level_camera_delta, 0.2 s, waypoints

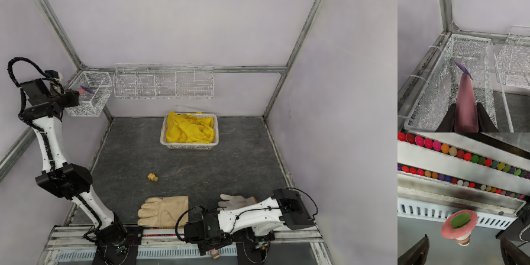R 75 827 65, 10 98 -18, 95 -4 30, 84. L -569 472 606, -12 36 92, 99 -4 15, 24. Camera 879, 1 77 63, 100 -1 0

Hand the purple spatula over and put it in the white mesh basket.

R494526494486496500501 L504517520491501502476
